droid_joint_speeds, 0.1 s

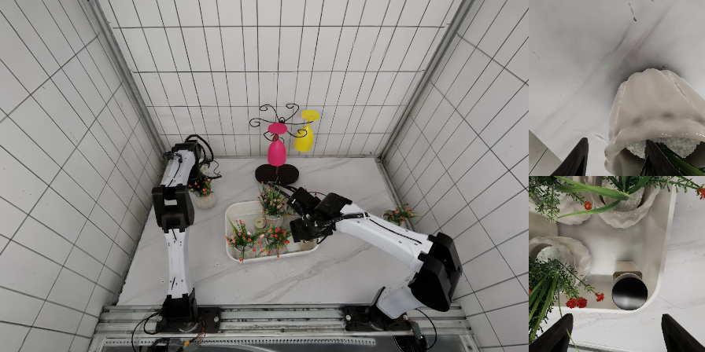R joints 47 90 75 -64 8 35, 236 -89 149, 24 4 -97, 20 -98 1, 78. L joints 4 142 133 -81 -9 23, 478 360 71, 0 15 -99, -35 -93 -14, 48. Camera -120 59 882, 64 0 -77, -1 -100 0

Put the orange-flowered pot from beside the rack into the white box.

[-0.06, -0.12, -0.06, -0.10, 0.02, 0.02, 0.16, 0.00, 0.01, 0.04, -0.07, 0.02, 0.02, 0.59]
